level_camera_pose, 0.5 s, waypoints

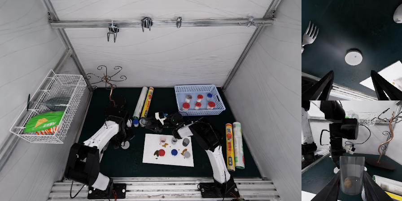R -27 765 425, -99 -11 -7, -7 -6 100, 45. L -176 840 334, 0 100 -1, 81 0 58, 86. Camera 905, -1 78 62, 100 1 0
R493691356401489493493494600045 L456710333500600499581500558086

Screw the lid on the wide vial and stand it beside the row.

R493691356401489493493494600032 L457723335501600500581499558085
